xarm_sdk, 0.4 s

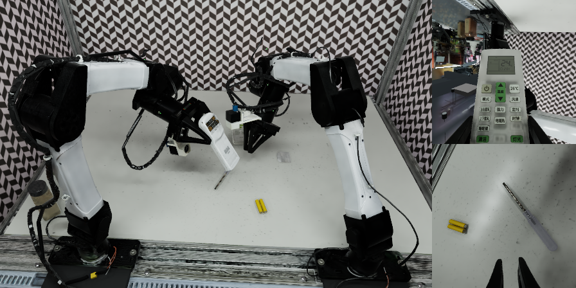R 303 -56 90, -45 35 -82, 83 51 -24, 13. L 189 43 230, -39 -88 -26, 92 -38 -9, 53. Camera -393 4 707, 75 4 -66, 5 -100 0
right.set_servo_cartesian([302.7, -56.4, 90.0, -163.9, -31.5, 113.2])
right.set_gripper_position(122)
left.set_servo_cartesian([189.3, 43.0, 230.2, -160.0, 74.0, 86.7])
left.set_gripper_position(477)

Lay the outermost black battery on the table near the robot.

right.set_servo_cartesian([296.0, -70.9, 126.9, -152.4, -34.6, 88.4])
right.set_gripper_position(114)
left.set_gripper_position(109)
